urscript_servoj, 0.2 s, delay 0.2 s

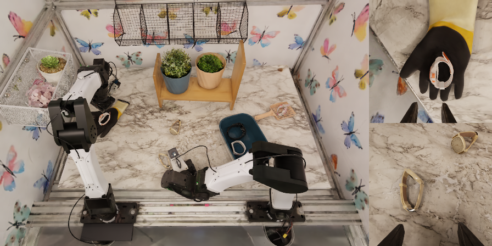R joints 82 104 48 -1 41 40, 161 54 55, 70 32 -64, 45 -89 5, 58. L joints 4 115 97 -64 -18 33, 410 387 122, 12 34 -93, -45 -82 -35, 25. Camera -178 9 883, 55 2 -83, 0 -100 -2
servoj([1.4334, 1.8069, 0.8419, -0.0230, 0.7106, 0.6954]) # right
rq_move(88) # right
servoj([0.0728, 2.0115, 1.6993, -1.1084, -0.3205, 0.5770]) # left
rq_move(182) # left

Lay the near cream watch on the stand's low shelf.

servoj([1.4838, 1.8577, 0.8802, 0.0488, 0.7810, 0.7339]) # right
rq_move(86) # right
rq_move(181) # left
